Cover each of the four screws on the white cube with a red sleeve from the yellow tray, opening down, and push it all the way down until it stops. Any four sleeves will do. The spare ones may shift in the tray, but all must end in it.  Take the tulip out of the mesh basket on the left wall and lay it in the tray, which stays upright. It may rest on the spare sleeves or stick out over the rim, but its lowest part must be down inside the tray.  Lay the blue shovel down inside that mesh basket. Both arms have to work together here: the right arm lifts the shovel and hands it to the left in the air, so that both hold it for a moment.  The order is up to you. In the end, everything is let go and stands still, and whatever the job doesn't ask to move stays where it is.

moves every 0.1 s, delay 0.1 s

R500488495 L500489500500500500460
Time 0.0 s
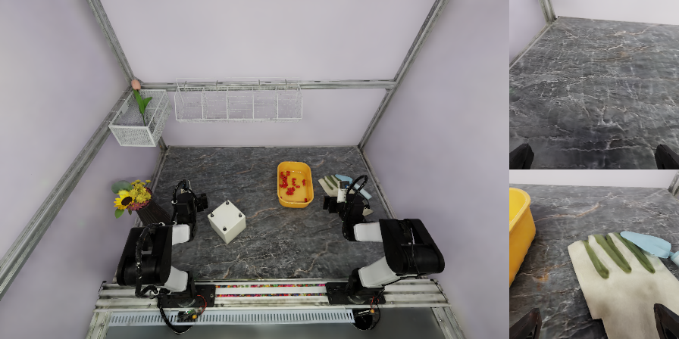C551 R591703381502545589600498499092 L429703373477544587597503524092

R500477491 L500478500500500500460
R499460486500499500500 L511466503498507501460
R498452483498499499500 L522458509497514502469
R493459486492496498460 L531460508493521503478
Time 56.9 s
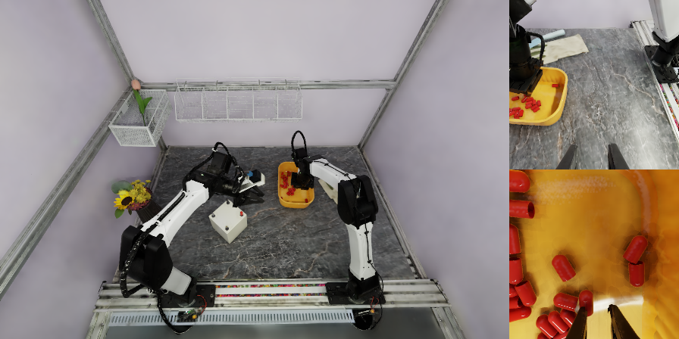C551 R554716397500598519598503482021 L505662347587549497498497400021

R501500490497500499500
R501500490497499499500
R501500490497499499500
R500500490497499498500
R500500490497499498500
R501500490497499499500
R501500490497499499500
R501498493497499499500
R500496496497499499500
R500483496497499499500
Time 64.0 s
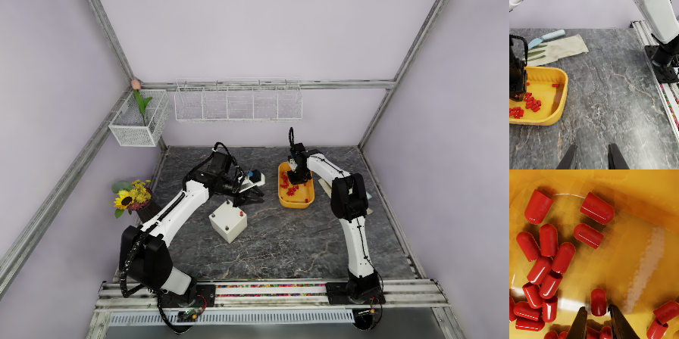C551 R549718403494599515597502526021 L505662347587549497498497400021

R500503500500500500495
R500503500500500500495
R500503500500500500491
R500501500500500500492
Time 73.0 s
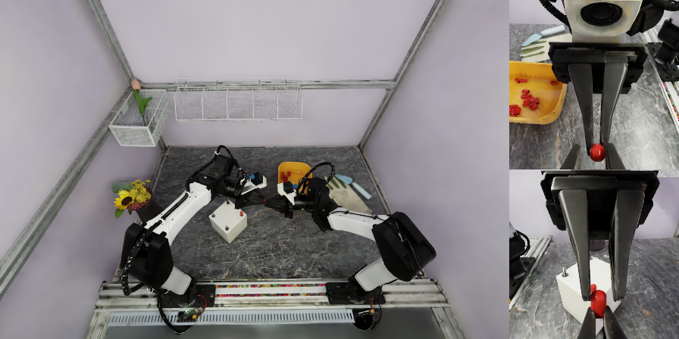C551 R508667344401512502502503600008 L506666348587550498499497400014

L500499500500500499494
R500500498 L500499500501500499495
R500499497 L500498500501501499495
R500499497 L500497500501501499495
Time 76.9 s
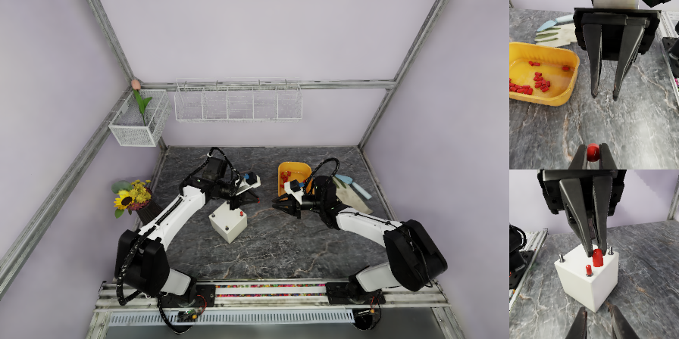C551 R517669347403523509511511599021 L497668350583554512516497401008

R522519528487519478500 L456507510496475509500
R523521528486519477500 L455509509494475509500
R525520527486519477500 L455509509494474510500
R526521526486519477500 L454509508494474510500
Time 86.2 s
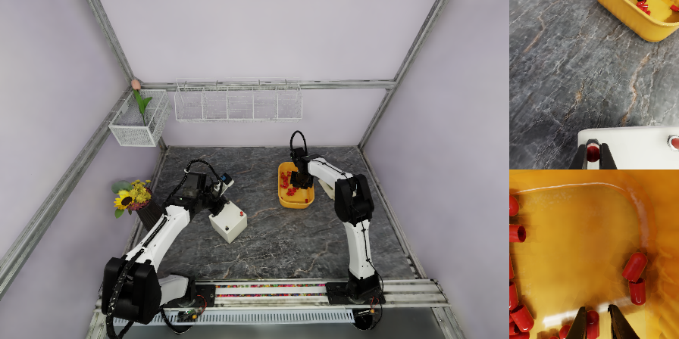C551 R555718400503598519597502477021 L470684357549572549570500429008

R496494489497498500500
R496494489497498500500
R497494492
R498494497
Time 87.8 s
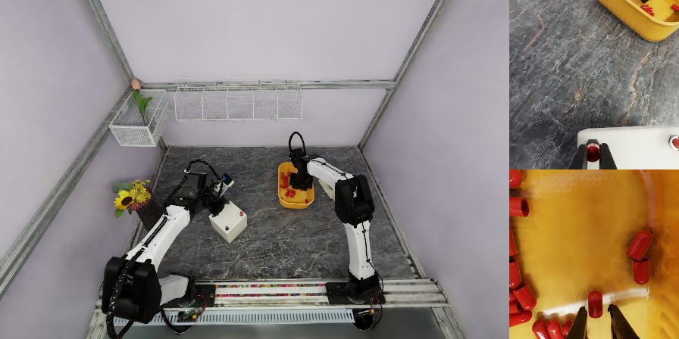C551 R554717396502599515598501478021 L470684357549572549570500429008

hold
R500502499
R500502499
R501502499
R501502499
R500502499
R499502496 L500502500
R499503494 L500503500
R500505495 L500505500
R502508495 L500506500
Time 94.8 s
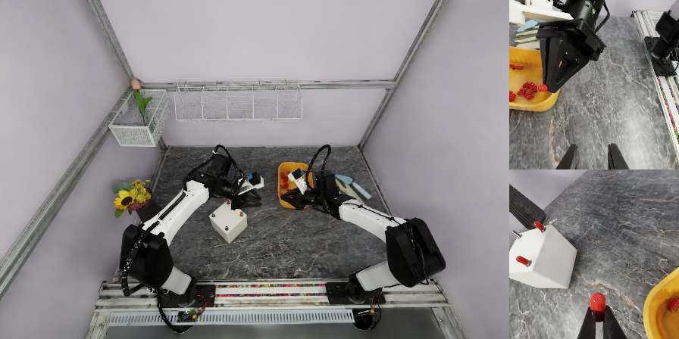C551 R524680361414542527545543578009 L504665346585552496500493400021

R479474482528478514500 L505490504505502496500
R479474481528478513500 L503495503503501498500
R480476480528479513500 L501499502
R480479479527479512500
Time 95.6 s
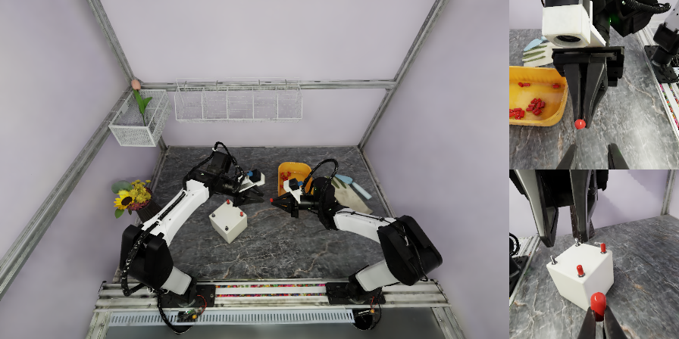C551 R514670347402516507509511599009 L505662348587549497498498400021

R489494494508494504500
R489496495506495502500
R489496497505496502500
R490497499504497501500
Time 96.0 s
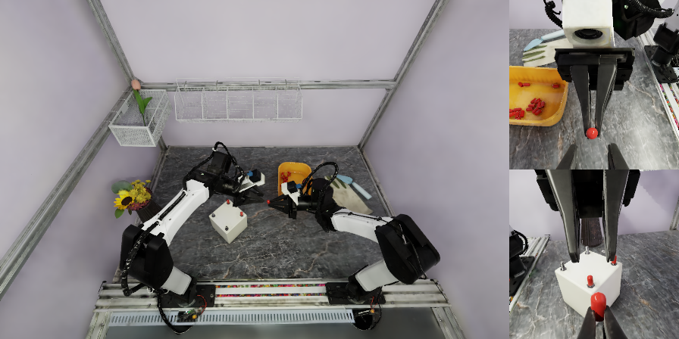C551 R511668344401514503504507600009 L505662348587549497498497400021

R490496501504498501500
R490495502504499502500
R492495504504499502500
R494495506504500502500
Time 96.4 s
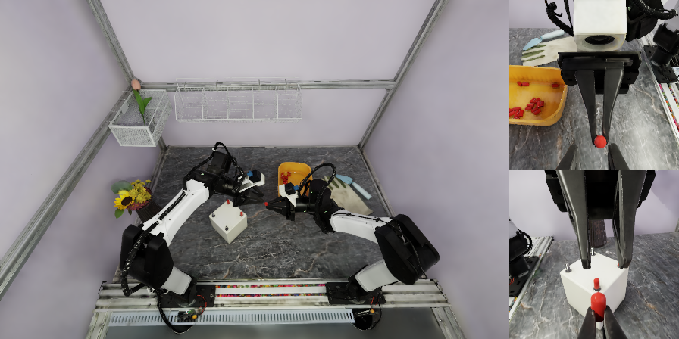C551 R509668342401513502502506600008 L505663347587549497498497400021

R496496507503500501500
R496496507503500501500
R496496506503499501500
R496496506
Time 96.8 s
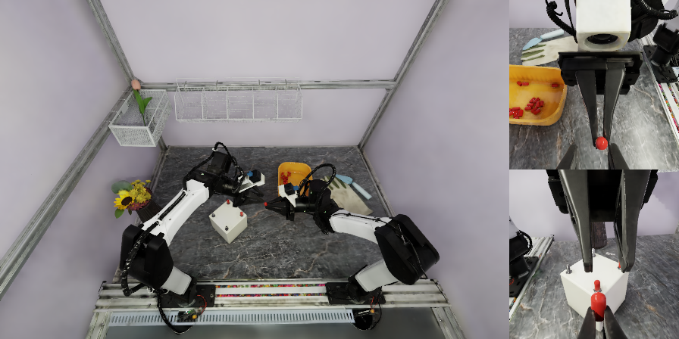C551 R509667342401513502502505600008 L505663347587549497498497400021

R496498505
R498500503
hold
hold
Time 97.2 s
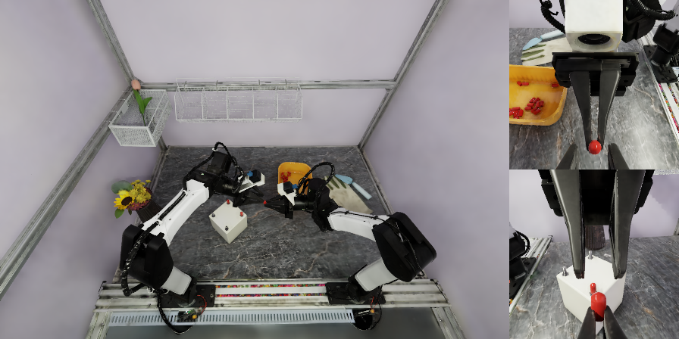C551 R508667344401513502502504600008 L505663347587549497498497400021

hold
hold
hold
hold
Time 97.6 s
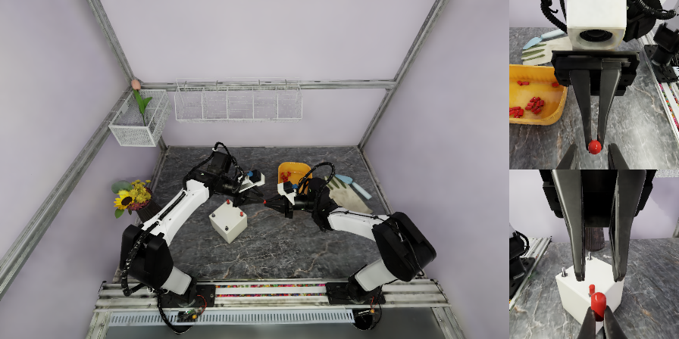C551 R508667344401512502502503600008 L505663348587549497498497400021

hold
L502502501
L504504501
L504507501
L505509500
L504509499
L503511498
L503511499
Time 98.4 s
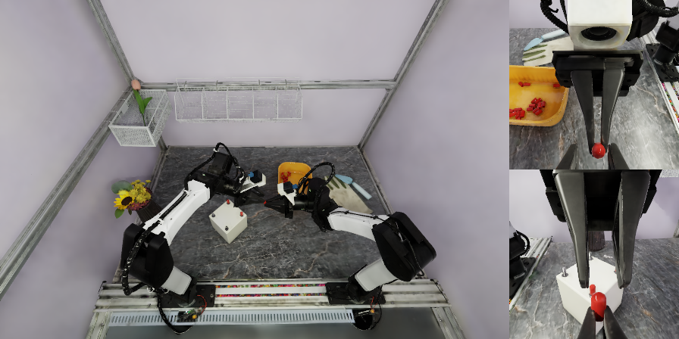C551 R508667344401512502502503600008 L506664348587549497498499400021

L503510498
L502508498
L502507498
L501506498
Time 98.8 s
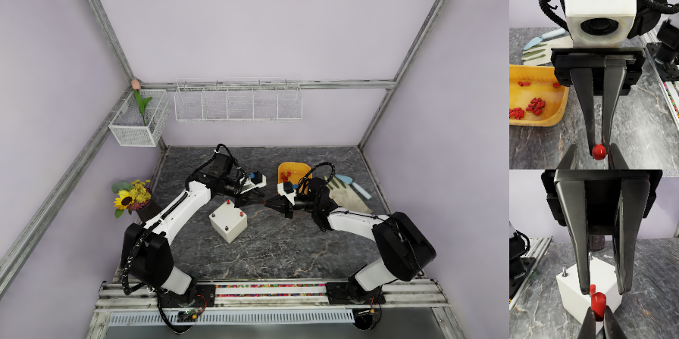C551 R508667344401512502502503600008 L506665348587549498498499400021

L501506498
L501506498
L501505498
L501503499
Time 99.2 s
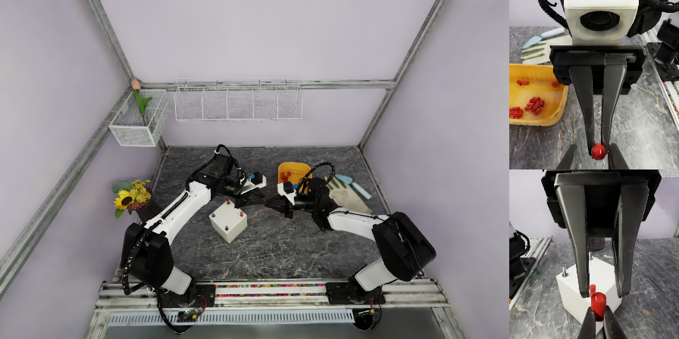C551 R508667344401512502502503600008 L506666348587549497498498400021

hold
hold
hold
L500501499500500500495
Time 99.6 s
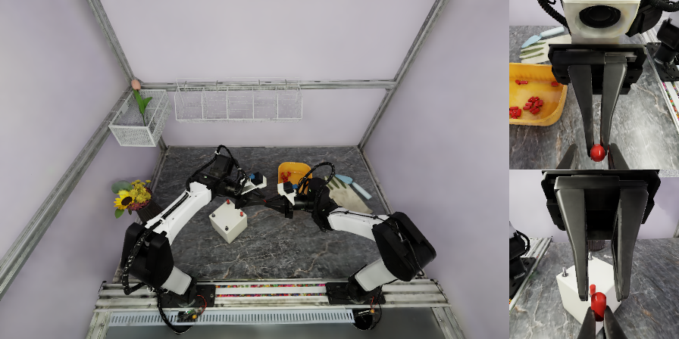C551 R508667344401512502502503600008 L507666348587549497498497400021

L500500499500500500495
L500500500500500500491
L500499500501500500492
L500499500501500500494
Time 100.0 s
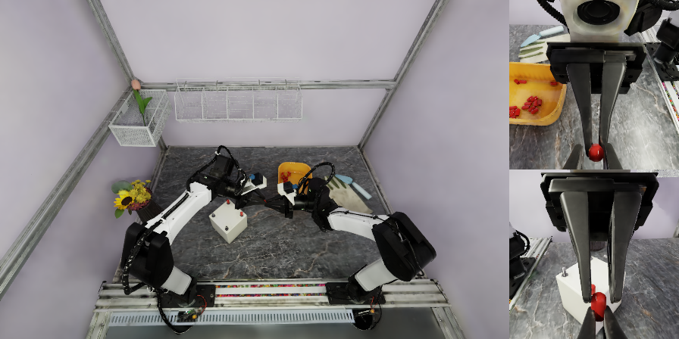C551 R508667344401512502503503600008 L507667347587549497498497400010

L500499501501500500495
L500498501501500500495
L499498501501499500495
L500499501501500500495
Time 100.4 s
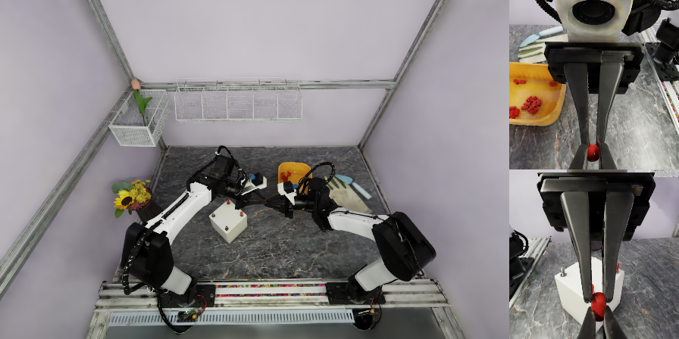C551 R508667344401512502503503600008 L507667347587549497498497400008

L500499501501500500506
hold
hold
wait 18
R500500499500500500514
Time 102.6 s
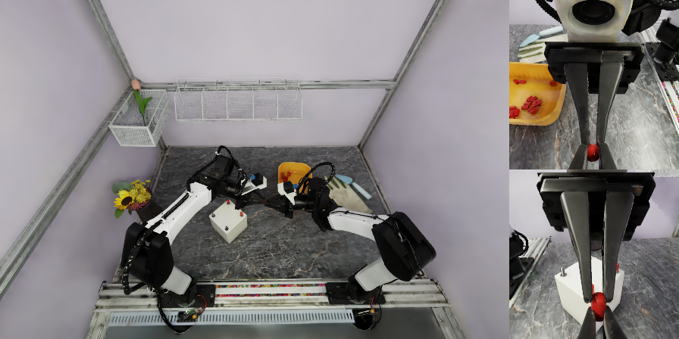C551 R508667344401512502503503600008 L507667347587549497498497400008

R500500499500500500513
R500500500500500500508
R501500503
R501500503
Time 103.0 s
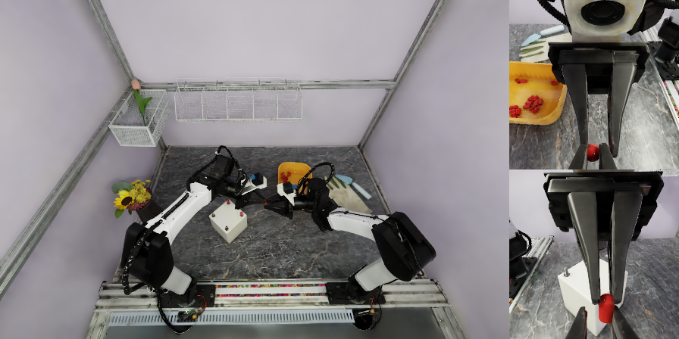C551 R508667343401512501501503600021 L507667348587550497498497400008

R501500503
R504501503
R508501503
R517503502
R525505500
R526507503498504497500 L493500496499496501500
R520506507498506494500 L486503492498492502500
R517507514495509489500 L474506486496485505500
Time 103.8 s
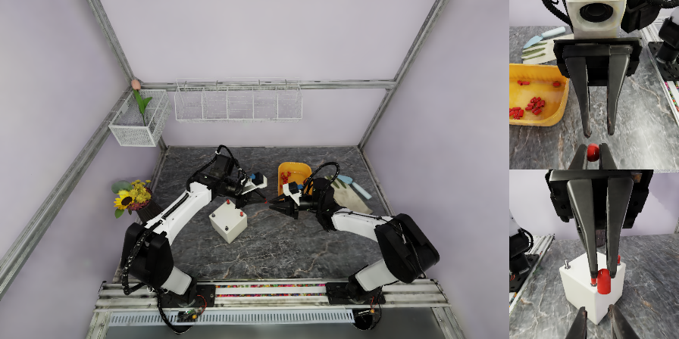C551 R514668344401514501502505600021 L506666348587549500500500400008

R518510521492513485500 L464510483494479508500
R521511529491517481500 L458512483493475509500
R523514530490518479500 L457515484492473510500
R525519529488519477500 L455520483490472511500
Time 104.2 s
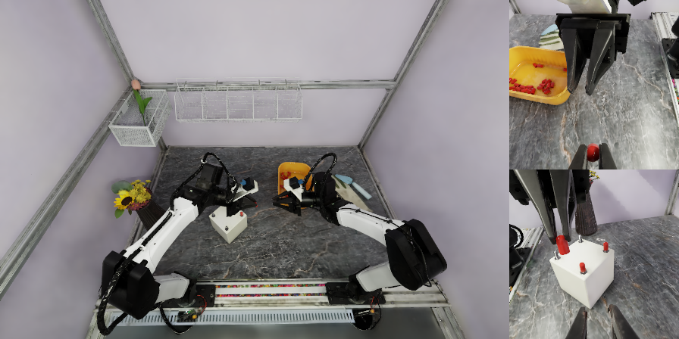C551 R517669350404527509513511599021 L495664342583554518520502402008

R526522528487519476500 L455523483489472511500
R527523527487519476500 L453525482488471511500
R528525527487519475500 L453525481487471511500
R529528527486519475500 L453526480487471511500
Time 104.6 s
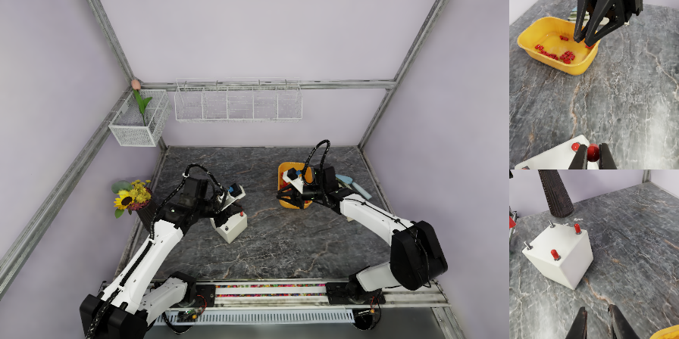C551 R521671358413546519530517594021 L482665336571560537544502410008

R530529527485519475500 L453527480487471511500
R531527526485519475500 L461532482487475510500
R532525526486519475500 L470535485488479509500
R533524525486519475500 L484539490489485506500
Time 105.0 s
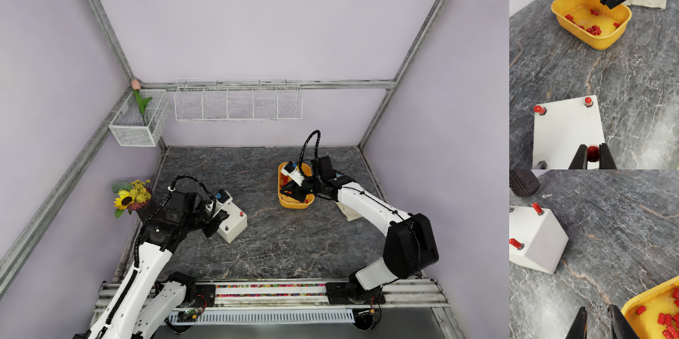C551 R526676367428565524547520586021 L472668331556567549564503423008

R534524524486519475500 L495540494491490504500
R534524523485519475500 L499531497493493503500
R535524522485520475500 L499519501496495502500
R535523521485520475500 L497510503498495501500
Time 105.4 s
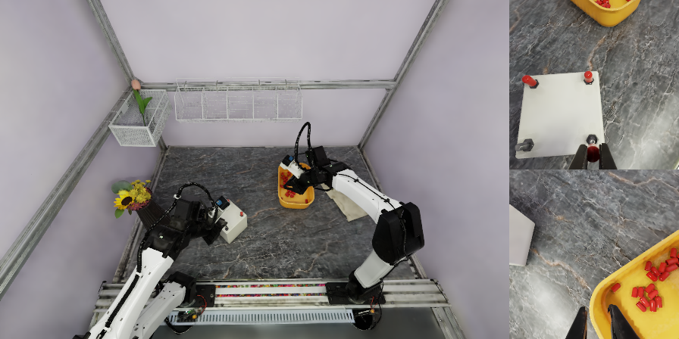C551 R531681376447581525562517576021 L471675329551572548568501427008

R536522520485520475500 L497509502498496501500
R536521520485520474500 L498510500497497501500
R537520518485520474500 L498511499497498501500
R537523515486518476500 L499510499497498500500
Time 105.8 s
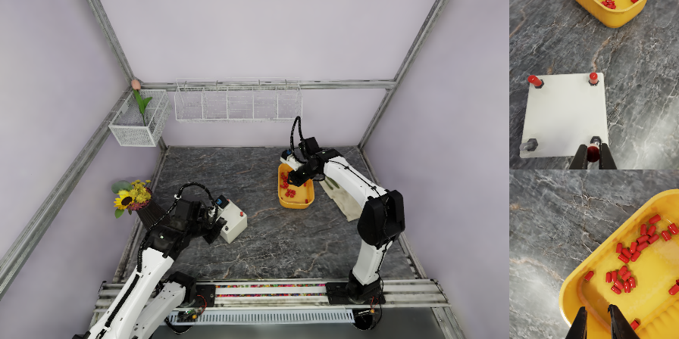C551 R537685385468592522576511564021 L471676329549572549570501428008

R536524509487516479500 L499507499
R532522504489513483500 L500502500
R529521501492510487500
R525518501495507490500
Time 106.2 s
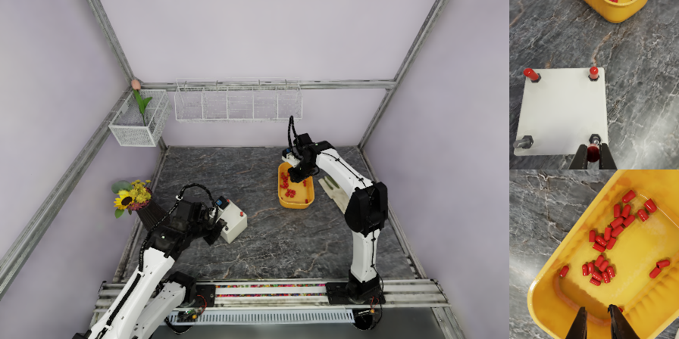C551 R543691388483597516583505555021 L470678329549573548571499429008

R522517501496506493500
R520518502496505494500
R519521501496504494500
R518523501496504494500
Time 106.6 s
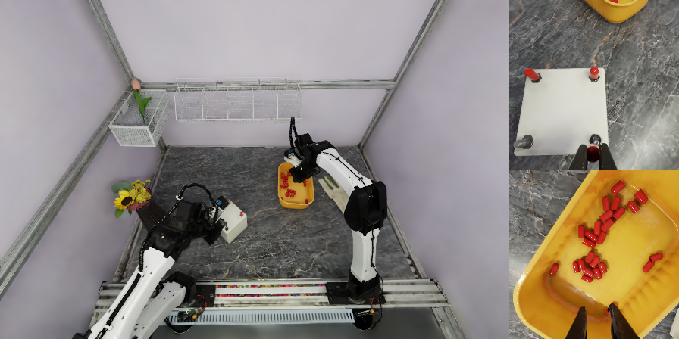C551 R545692389485598516585504553021 L470678329549573548571499430008

R517523501497504494500
R516520502497503494500
R515517502498503495500
R514514502498503495500
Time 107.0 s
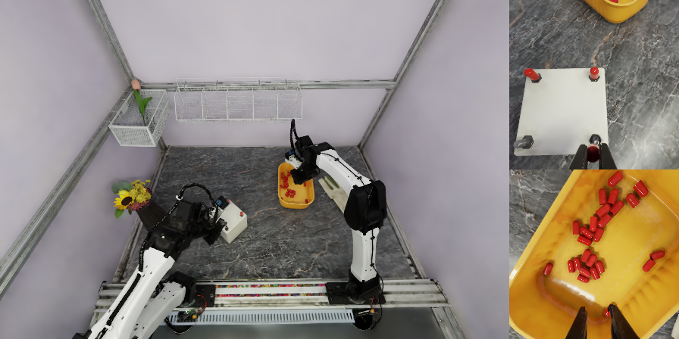C551 R546695389486598515585504552021 L470678329549573548571499430008

R514513501498503495500
R513512501498503495500
R514512501498503495500
R512511500498502496500
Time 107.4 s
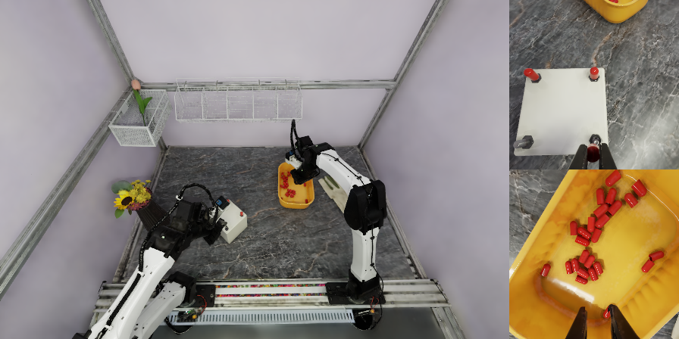C551 R548696389488598515586503551021 L470678329549573548571499429008

R508508499498502497500
R503503499
hold
hold
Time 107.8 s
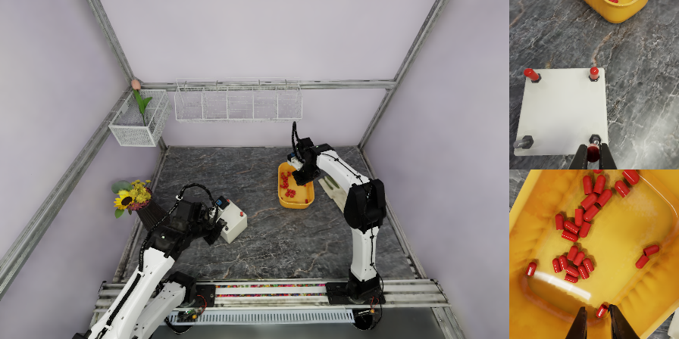C551 R550699389491599513587501550021 L470678329549573548571499429008

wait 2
R499502498501497499500 L501502500
R499504497502494498500 L502504500
R500510495503487496500 L502506500
R499510494506481495500 L502509501
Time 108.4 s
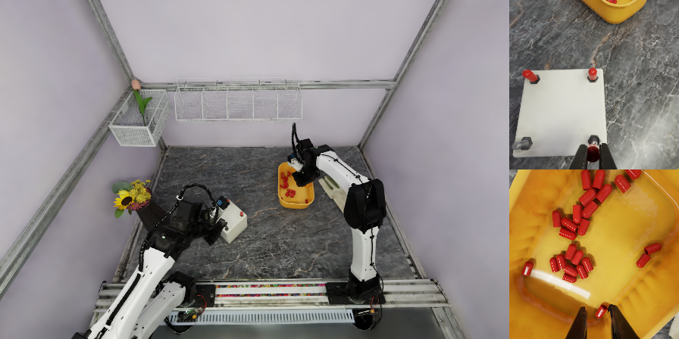C551 R551702388493599511586500552021 L471678329550572548570500429008

R497508495509476494500 L500510501
R496503496512474494500 L500508501
R495497502513478497500 L499506502
R495494507513483499500 L499504501
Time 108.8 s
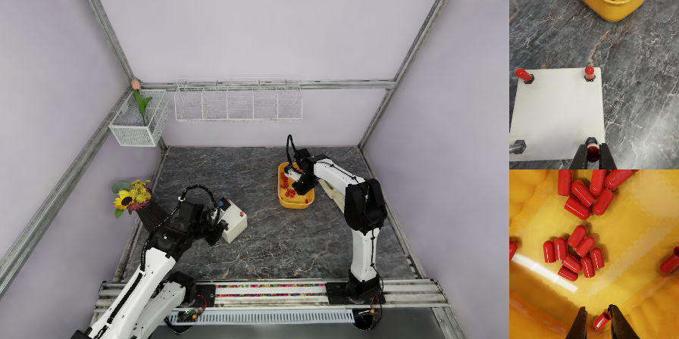C551 R552711382497599511573495568021 L472679329550573548570499428008

R495493509511488500500 L498504501
R495493508509491500500 L498504501
R495492507507494501500 L498504501
R495492506507495501500 L498503501
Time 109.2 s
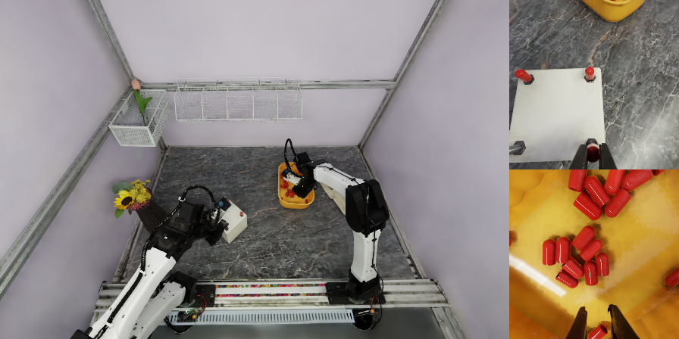C551 R551714383497599515568491573021 L472680329549573548570499429008

R495495504506496501500 L499502501
R496497503505496501500
R495494503504497501500
R495491504504497501500
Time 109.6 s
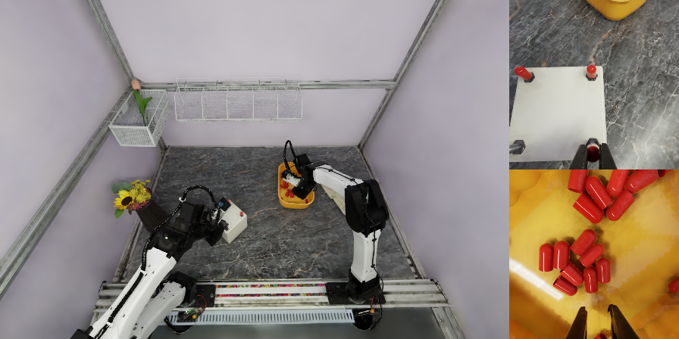C551 R551716384497599517567490573021 L471680329549573548571499429008

R496491503504497501500
R496491503504497501500
R496491502504497501500
R496491501503497501500
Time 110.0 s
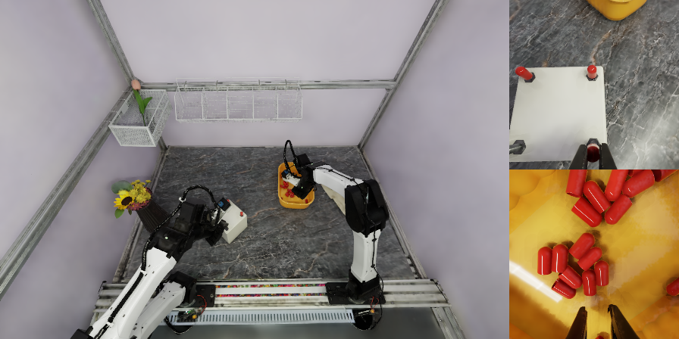C551 R551716384497598518567489573021 L471680329549573548571499429008

R497491501503497501500
R498490502503498501500
R499491502
R499495501
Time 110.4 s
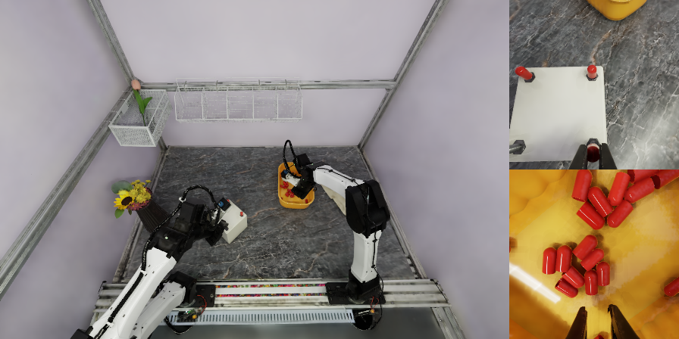C551 R550714384496598520566488574021 L471680329549573548571499429008

hold
hold
R500502499
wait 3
R500502500 L500501500
R499503499499499500500 L500502500
R499505499 L500502500
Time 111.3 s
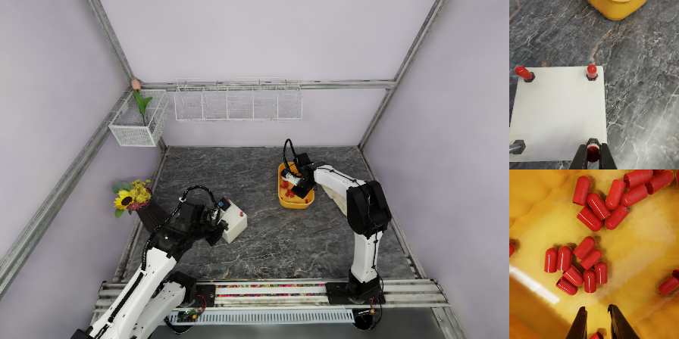C551 R550713384495598521565487575021 L471681329549573548571499429008

R499507499 L500502500
R499509499
R499510500 L500502500
R498510501 L500503500
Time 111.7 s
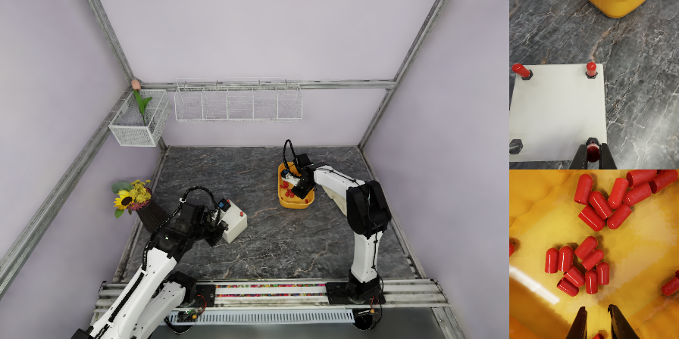C551 R550714384495598521565487575021 L471682329549573548571499429008

R497509503 L500504501
R495509504 L500505501
R494510505 L500504501
R493510507 L500503500
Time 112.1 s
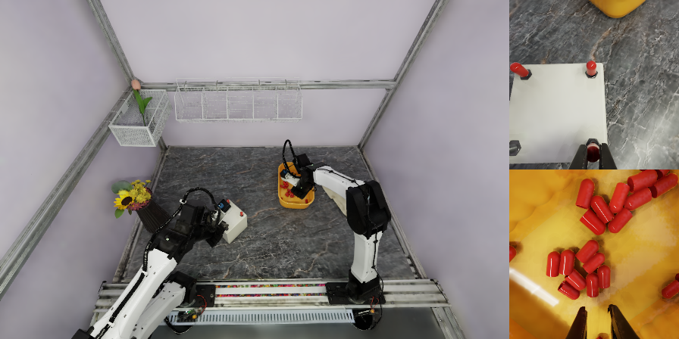C551 R549714384495598521565487575021 L471683329549573548571499429008

R494508507
R496507505
R498507503
R499507503
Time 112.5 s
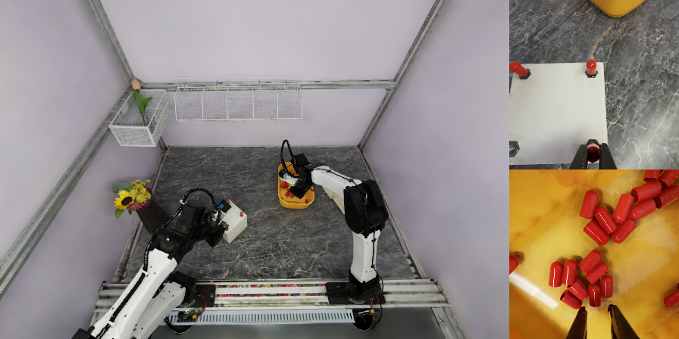C551 R548715385495598521564487576021 L471683329549573548571499429008

R499507503
R499507503
R500506502
R501504500
hold
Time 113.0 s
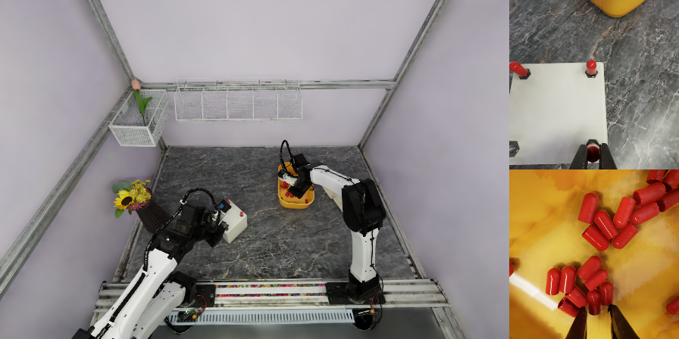C551 R548716386495598520564487576021 L471683329549573548571499429008

hold
hold
R501501499 L500502499
R501501497500499500500 L500504499
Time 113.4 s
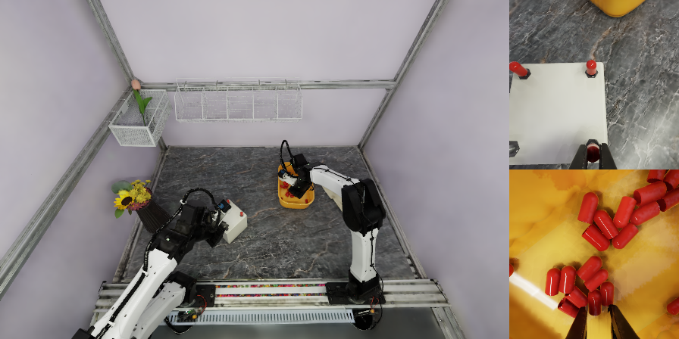C551 R548716386495598520564488576021 L471683329549573548571499429008

R501504497 L501505499
R501507497 L501505500
R502507497 L500502500
R502507497 L500502501
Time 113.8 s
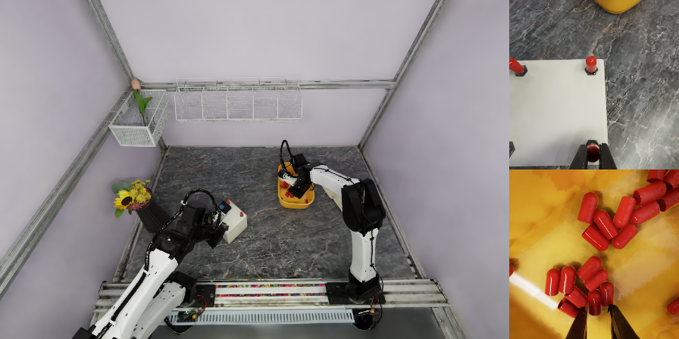C551 R548716386495598520564488575021 L471685329549573548571499429008

R501507497 L500502500
R501507497 L500503500
R502507497 L500503500
R502506496500499499495 L500502499
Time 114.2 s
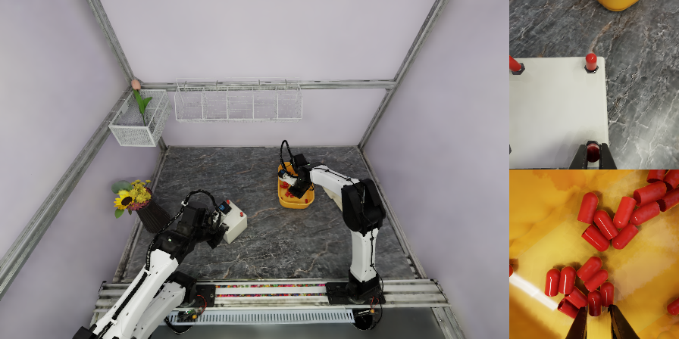C551 R547716386495598521564487575021 L471686329549573548571499429008

R502506496499500499495 L500503499
R502506496499500499491 L500502499
R502505496499499499492 L500502499
R501502499500499500494 L500502499
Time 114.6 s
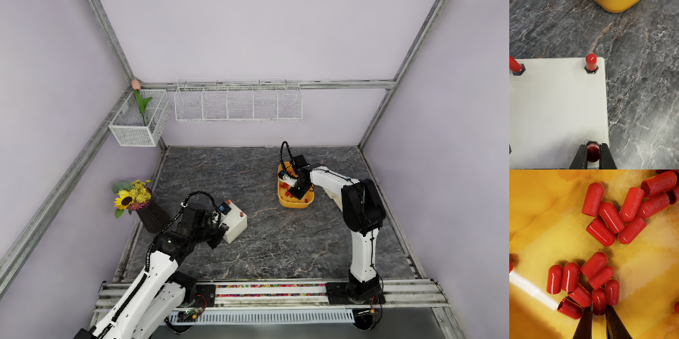C551 R548718385495598520564488576009 L471686329549572549571500429008

R500501500500499500495 L500502499
R500500500500500500495 L500502499
R500500499500500500495 L500502499
R500500499500500500506
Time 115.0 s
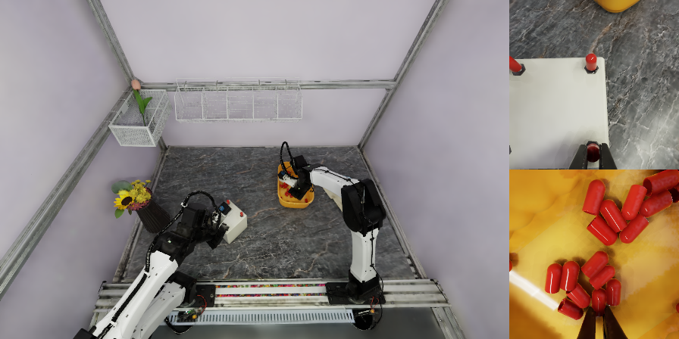C551 R548718385495598520564488576009 L471686329549572549571500429008

R500501499
hold
hold
hold
R500493499 L500499499500501500514
